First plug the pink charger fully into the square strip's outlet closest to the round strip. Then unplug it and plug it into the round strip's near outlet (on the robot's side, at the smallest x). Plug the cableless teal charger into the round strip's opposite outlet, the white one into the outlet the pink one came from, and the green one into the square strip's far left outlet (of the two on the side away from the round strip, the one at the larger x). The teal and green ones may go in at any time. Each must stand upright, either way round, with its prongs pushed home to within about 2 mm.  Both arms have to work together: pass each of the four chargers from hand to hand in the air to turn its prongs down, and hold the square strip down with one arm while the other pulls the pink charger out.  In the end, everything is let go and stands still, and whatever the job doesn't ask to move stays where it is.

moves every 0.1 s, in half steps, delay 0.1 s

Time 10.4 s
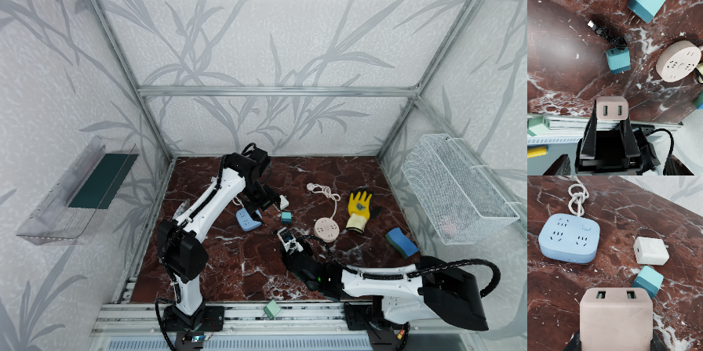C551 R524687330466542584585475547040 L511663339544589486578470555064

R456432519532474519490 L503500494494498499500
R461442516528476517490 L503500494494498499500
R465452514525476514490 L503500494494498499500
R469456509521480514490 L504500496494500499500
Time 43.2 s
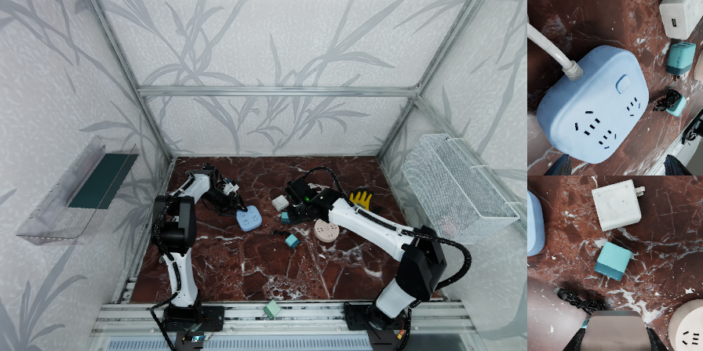C551 R537684350487591539594499534040 L482697360565575490575434496063

R555498490500502502490 L548418515517490512500
R559502484500502500490 L550424517518488516500
R578508476 L562420516520488520500
R559502486 L554422515521492512500
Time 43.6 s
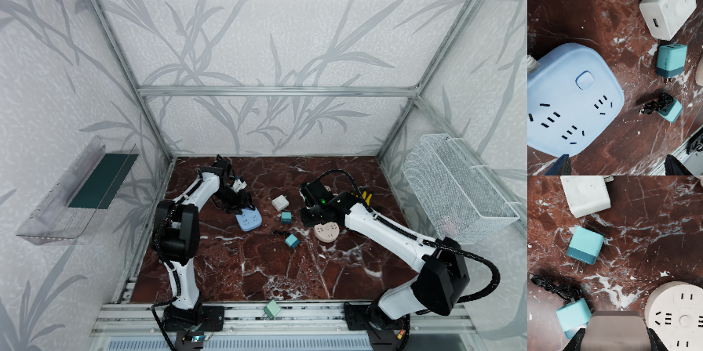C551 R548683348488591540595500530040 L490691358555583494583444495063

R557500486498500500490 L552428515521490512500
R560506482496500498490 L552442515521488514500
R578512476494504497490 L562446516522486520500
R556508480 L554444515521490510500
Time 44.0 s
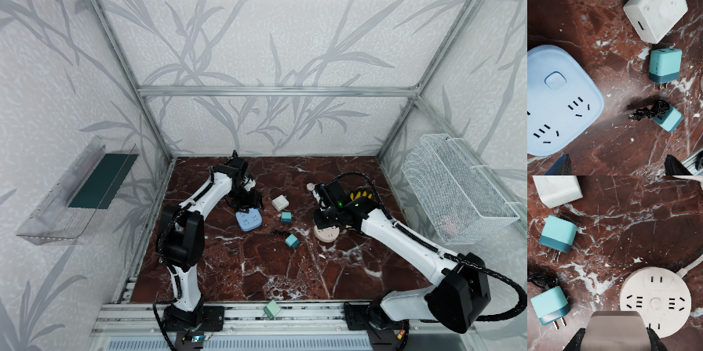C551 R559682346489590541596500527040 L498689357544590499590456493063

R552514479 L562450516523490514500
R554526477494498499490 L566464516524486520500
R550530477494498499490 L560466518524488518500
R533530487 L572490513522488518500
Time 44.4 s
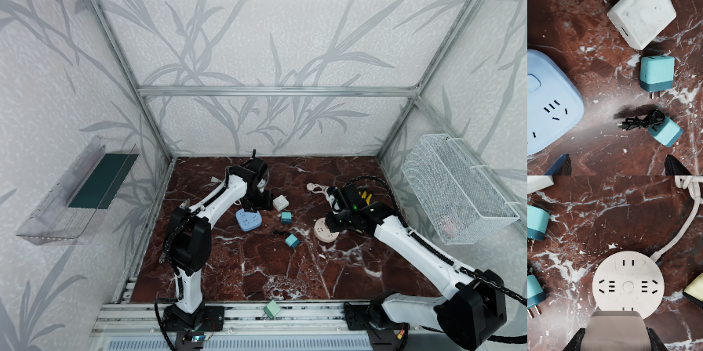C551 R569683343491591541597499524040 L507686356531595507595469491063

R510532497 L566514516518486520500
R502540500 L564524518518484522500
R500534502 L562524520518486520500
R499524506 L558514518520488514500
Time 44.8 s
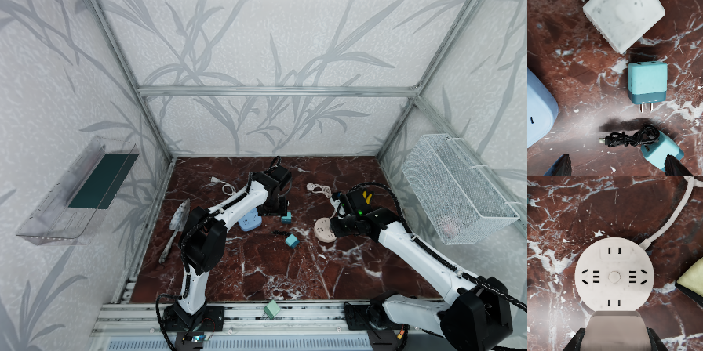C551 R573688341491591540597499524040 L517693355516598513599485491063

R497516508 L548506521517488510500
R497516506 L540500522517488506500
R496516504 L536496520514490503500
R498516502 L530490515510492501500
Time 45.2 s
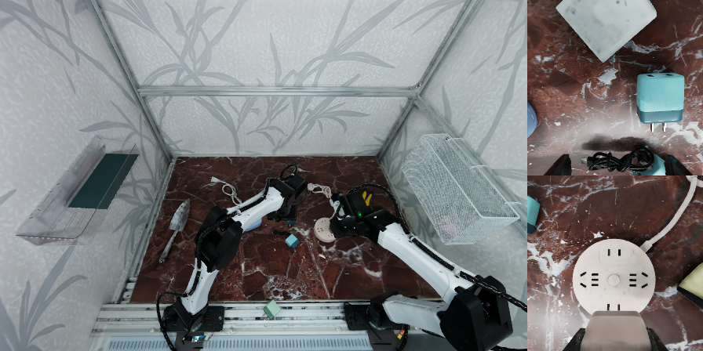C551 R573689341491591541597499525040 L523698355505598519600496494063

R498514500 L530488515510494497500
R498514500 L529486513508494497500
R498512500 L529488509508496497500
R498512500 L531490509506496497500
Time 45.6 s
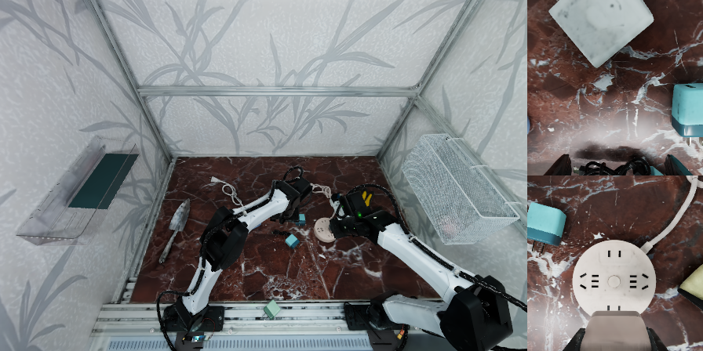C551 R573689341490590542597499525040 L525700356501597523600500495063

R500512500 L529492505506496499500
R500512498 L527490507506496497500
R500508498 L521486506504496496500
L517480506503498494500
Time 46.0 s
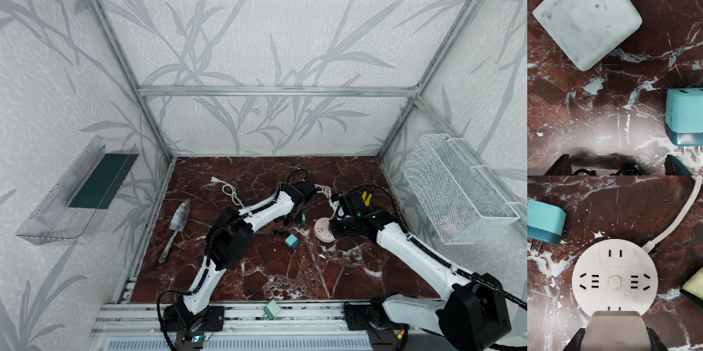C551 R573691341490591540597499525040 L527702356498597524600503496063

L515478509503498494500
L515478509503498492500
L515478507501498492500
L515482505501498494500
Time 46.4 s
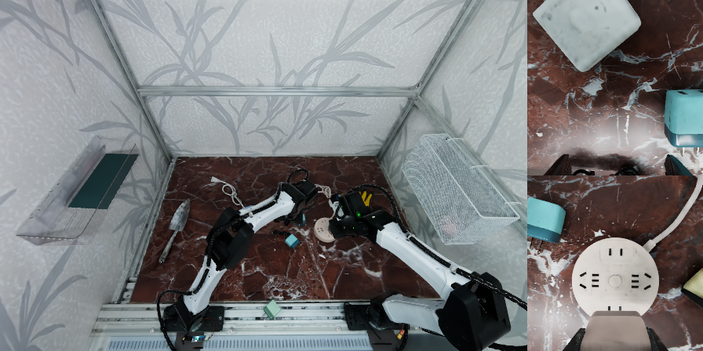C551 R573691341490591540597499525040 L528702356498597525600503496063

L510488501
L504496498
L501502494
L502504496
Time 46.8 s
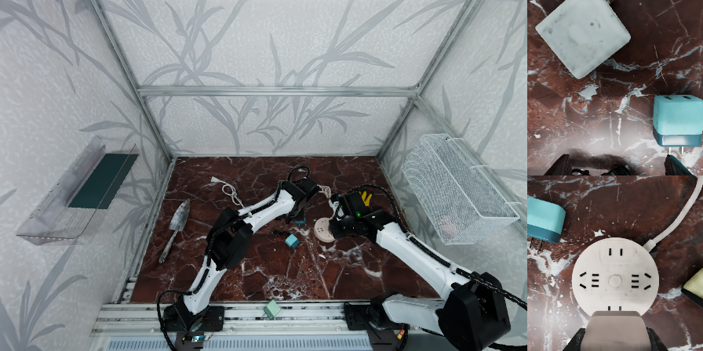C551 R573691341490591540597499525040 L529699357500596527600501498063

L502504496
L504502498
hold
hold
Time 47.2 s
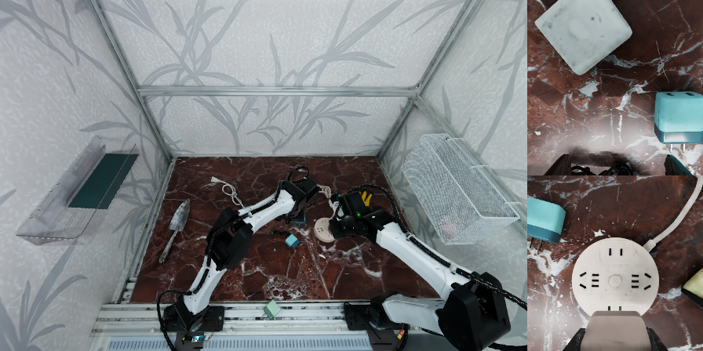C551 R573691341490591540597499525040 L529699357500597526600501497063

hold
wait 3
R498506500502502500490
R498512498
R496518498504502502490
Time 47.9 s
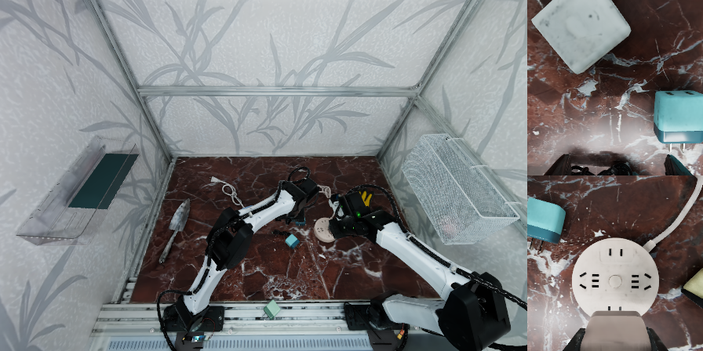C551 R573691341490591540597499525040 L529700357500597525600501497063

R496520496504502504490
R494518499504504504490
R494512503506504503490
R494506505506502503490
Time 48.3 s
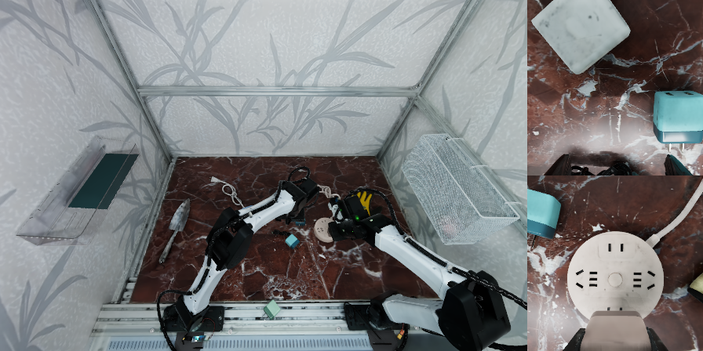C551 R573695340490591540597500525040 L529700357500597526600501497063

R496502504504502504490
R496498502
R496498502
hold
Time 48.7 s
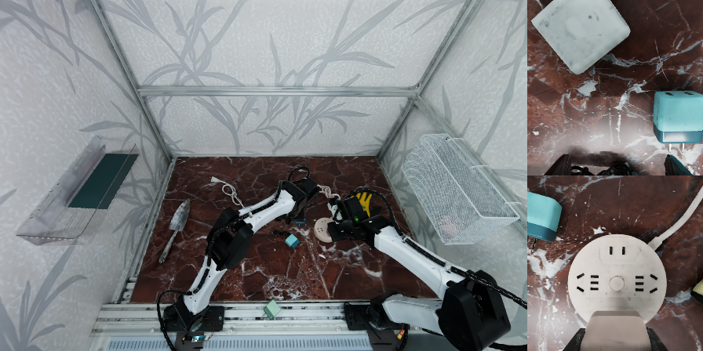C551 R572696341489590541597500525040 L529700357500597526600501497063

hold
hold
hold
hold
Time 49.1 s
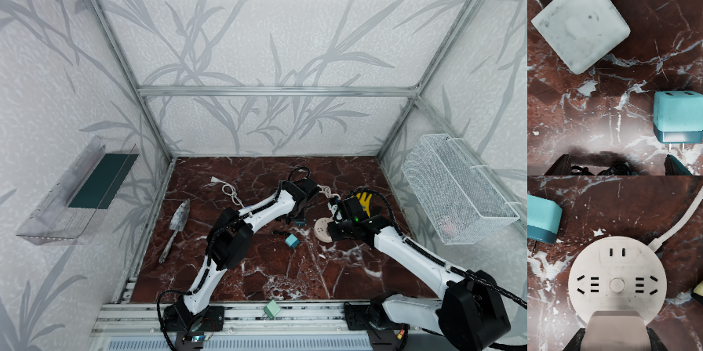C551 R572696341489590542597501524040 L529700357500597526600501497063

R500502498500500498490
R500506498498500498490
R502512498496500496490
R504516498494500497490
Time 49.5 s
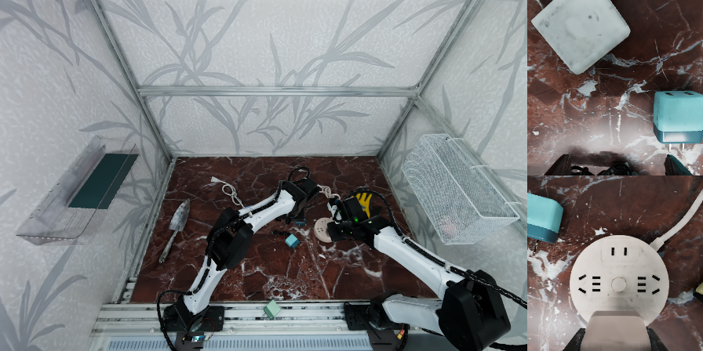C551 R572696341489590542597501524040 L529700357500597526600501497063

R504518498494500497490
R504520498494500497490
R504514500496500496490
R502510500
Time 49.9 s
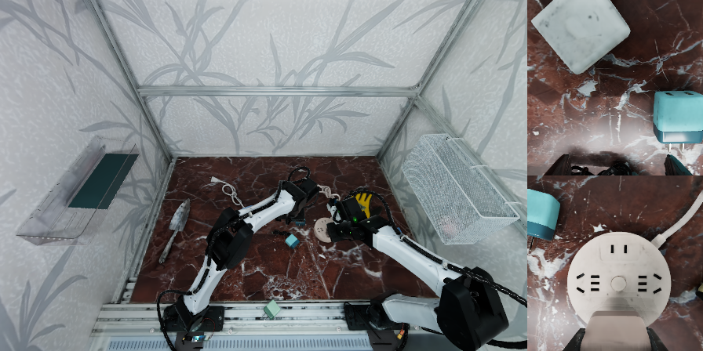C551 R572698341490591540597501524040 L529700357500597526600501497063

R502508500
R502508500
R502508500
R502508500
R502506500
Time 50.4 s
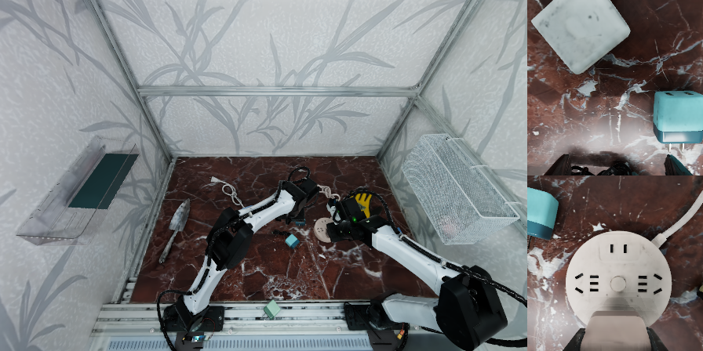C551 R572698341490591539597500524040 L529700357500597526600501497063

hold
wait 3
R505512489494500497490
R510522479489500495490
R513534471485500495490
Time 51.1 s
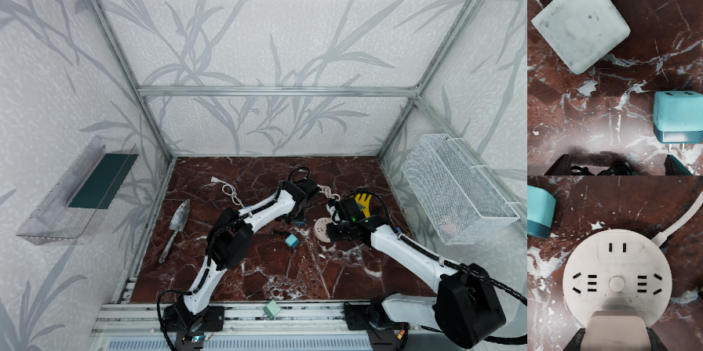C551 R572699341491592538597500524040 L529700357500597526600501497063

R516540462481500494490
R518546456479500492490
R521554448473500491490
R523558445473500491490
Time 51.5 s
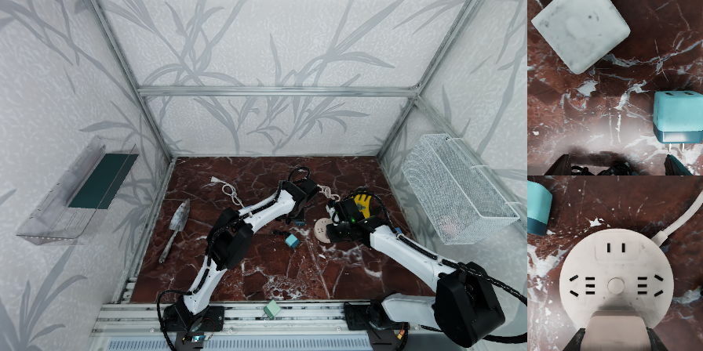C551 R572701340491592538597500524040 L529700357500597526600501497063

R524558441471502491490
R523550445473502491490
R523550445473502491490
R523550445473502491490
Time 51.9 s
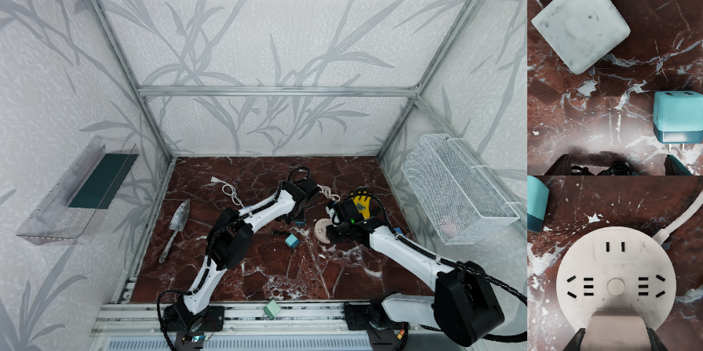C551 R572702340491592538597500524040 L529700357500597526600501497063

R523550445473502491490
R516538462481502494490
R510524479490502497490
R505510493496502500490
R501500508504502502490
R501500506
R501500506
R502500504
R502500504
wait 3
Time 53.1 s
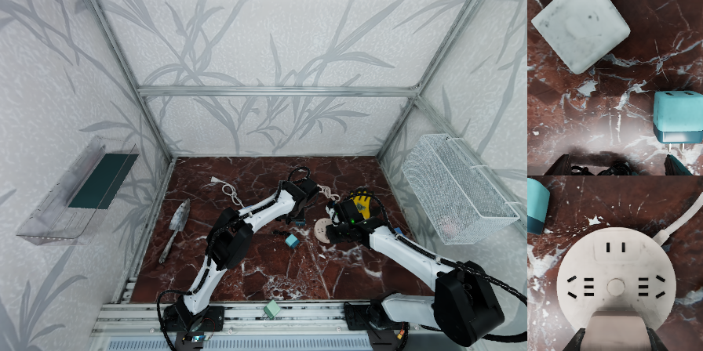C551 R572702340491592538597500524040 L529700357500597526600501497063

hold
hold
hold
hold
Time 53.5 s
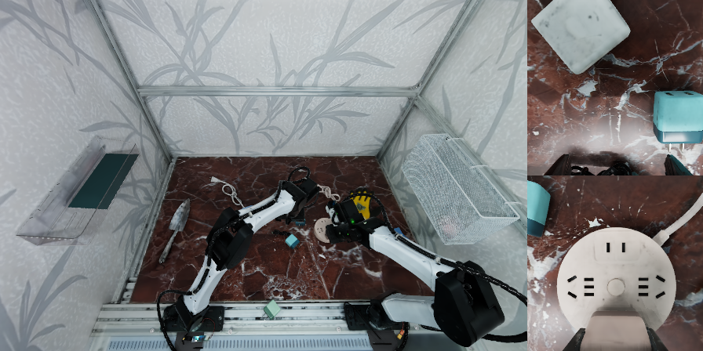C551 R572702341491592539597500524040 L529700357500597526600501497063

hold
R500502498500500500527
R500500498500500500527
R502500498498500500518
hold
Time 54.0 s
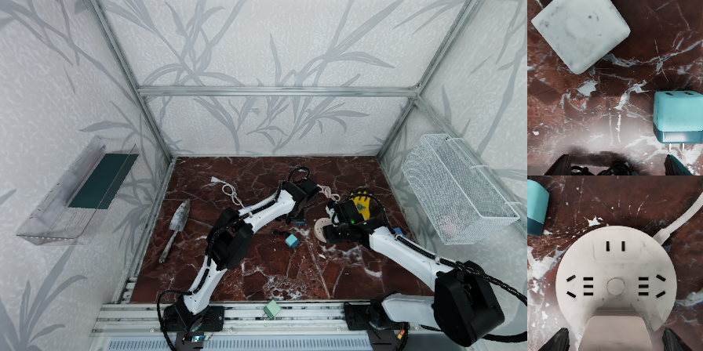C551 R572702340491592539597500524065 L529700357500597526600501497063

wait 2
R500468500
R500438500
R498430502
R501422506501504506500
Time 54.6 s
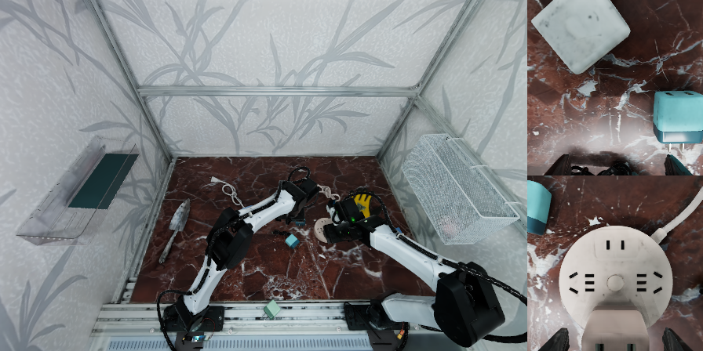C551 R572698341491592538597500524065 L529700357500597526600501497063

R506428501493508507500
R511438507483516516500
R509448513478524522500
R510466515471528529500
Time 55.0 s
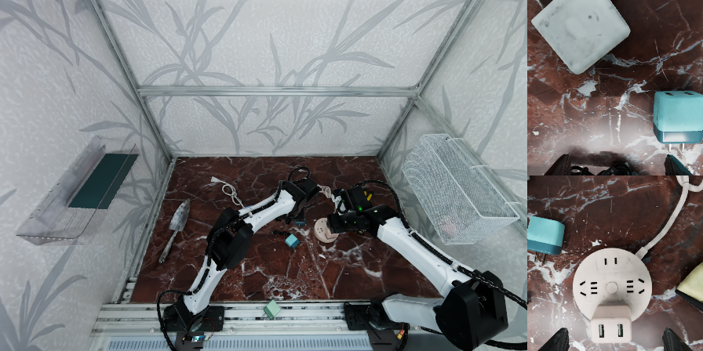C551 R574686345490591540598504517065 L529700357500597526600501497063

R505478514467530531500
R503476514467532535500
R500472516468532537500
R497472514470530537500 L527500491508498499500
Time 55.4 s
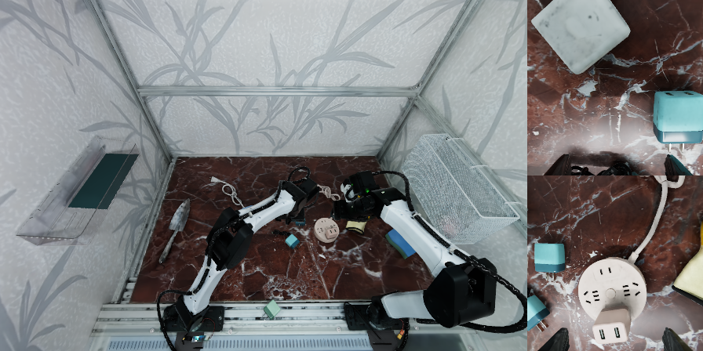C551 R577681350483594531598518498065 L529700357500597526600501497063

R495476511473526533500 L557502482516498498500
R492480505475524531500 L578502476522496498500
R493476509473526533500 L578502480522494498500
R496470519471530535500 L564500494522490498500
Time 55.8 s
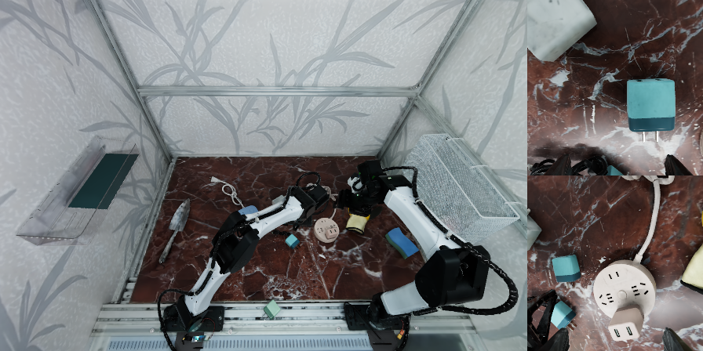C551 R579678354474594524593530481065 L538700352500595530600501495063

R500468524470532539500 L531496507518488498500
R498468520470534539500 L508496515512488499500
R498468516468534541500 L494494519508490499500
R495466515466534542500 L496494517506494499500
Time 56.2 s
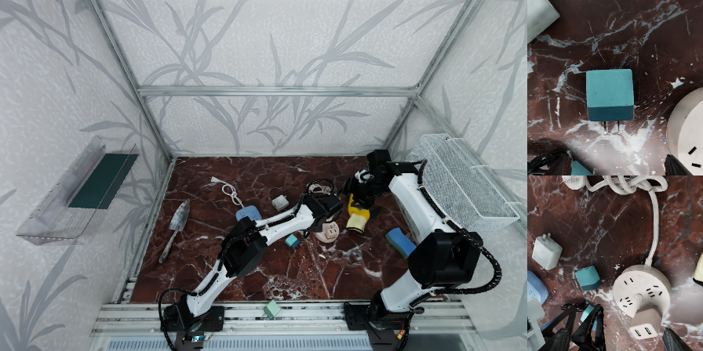C551 R581673361464591520582541461065 L545701349500593536600501496063

R494466517468534541500 L495496515506494499500
R493470515470530539500 L495498513504494500500
R490476505473524533500 L495500513
R488478503477520528500 L497500510
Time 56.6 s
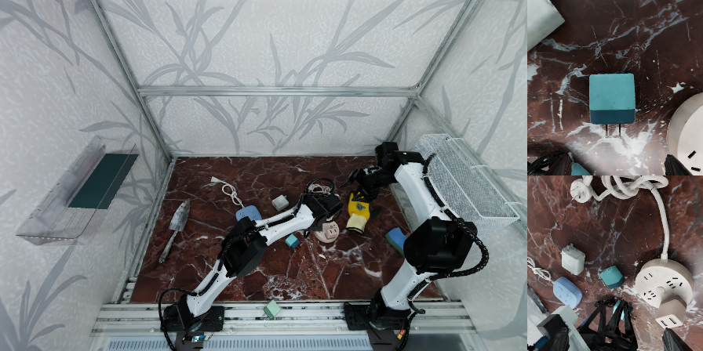C551 R583668367453587518567548443065 L545700350500593538600501498063

R488480501479516526500 L499500506
R490480503480514524500
R492482505482514522500
R492488501484512520500
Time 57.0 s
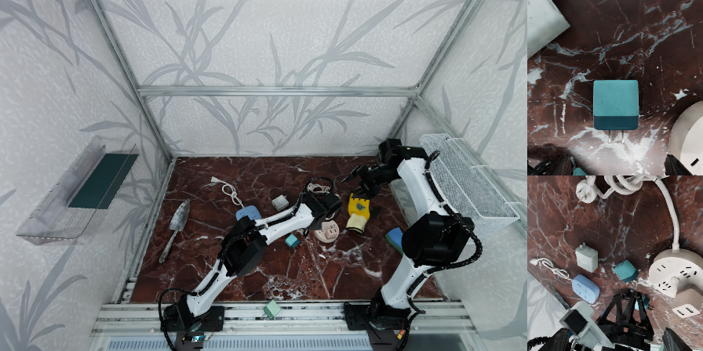C551 R584666369447583516557549434065 L544700351499592538600501500063

R492488501484512520500
R492486503484512520500
R492488503488508517500
R492492497491504513500
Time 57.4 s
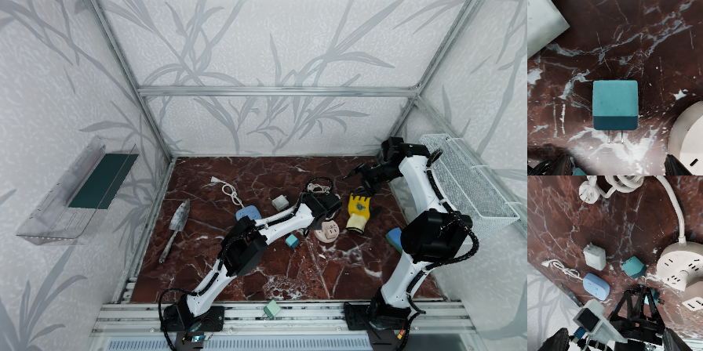C551 R584664370444581516550549428065 L544700352499592538600501500063

R489496493491502511500
R489496493493500509500
R491496495493500509500
R491496495495500509500
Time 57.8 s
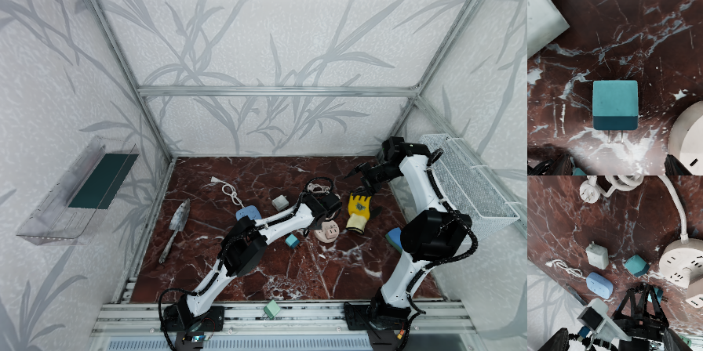C551 R584664370442580515548548427065 L544700352499592538600501500063

R494498497497500508500
R496500496496500504500
hold
hold
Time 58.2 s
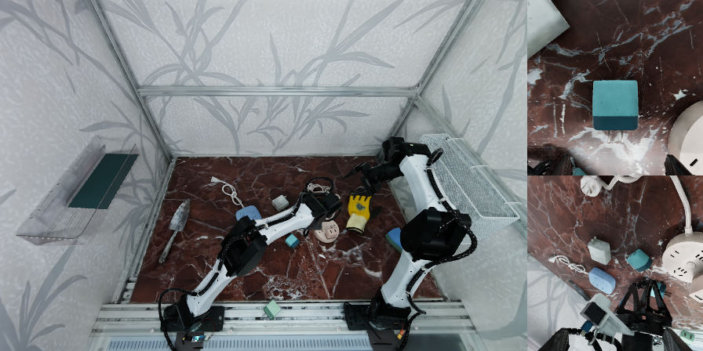C551 R583663370440579514546549426065 L544700352499592538600501500063

hold
hold
hold
L497520512
L494534521
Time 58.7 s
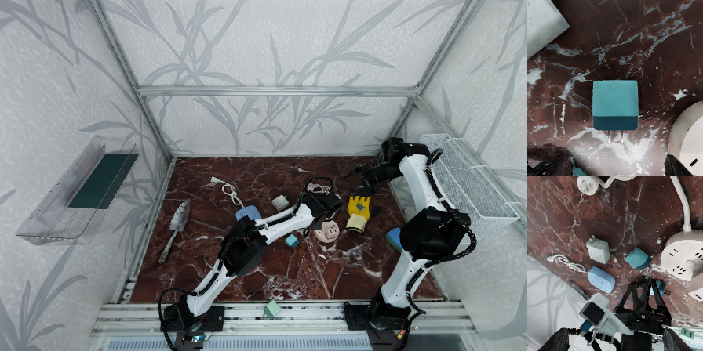C551 R583664370440579513546548425065 L544700352499592538600501500063

L494542525500498500500
L490546523
L489544515
L491540509
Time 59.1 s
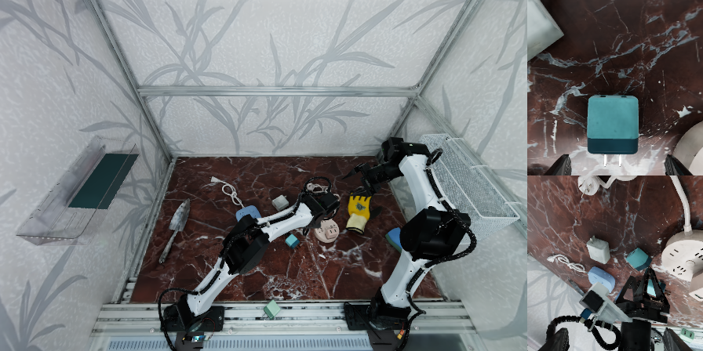C551 R583664370440579513546548425065 L545705355500592539600500502063

L493532507
L493530507
L491530507
L488530505
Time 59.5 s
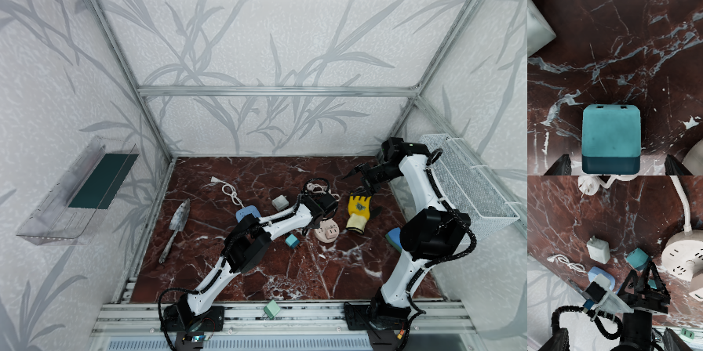C551 R583664370440579513546548425065 L545708357500592540600499502063

L488532505
L488528503
L488524501
L488518497
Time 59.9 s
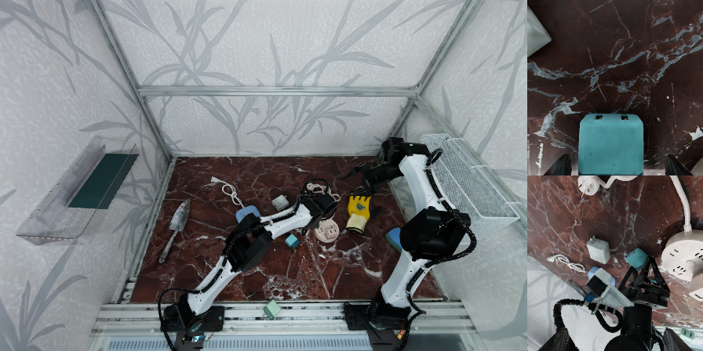C551 R583664370440579513546548425065 L545710358500592540600499502063

L490516497
L489514495
L490514497
L490514497
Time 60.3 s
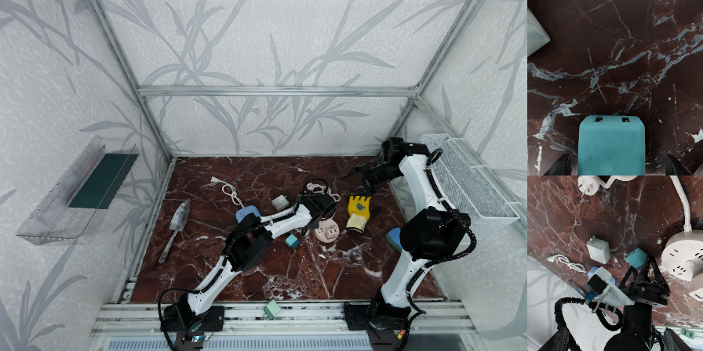C551 R583664370440579513546548425065 L545711358500592540600500502063

L494508497
L498504498
hold
hold
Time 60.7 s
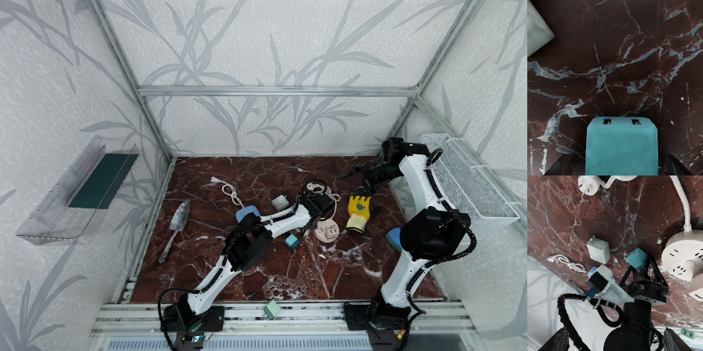C551 R583664370440579513546548425065 L543712358499592539600501501063

L502500498500500498463
L500500498500500500463
L500500498500500500480
L500498498500500500487
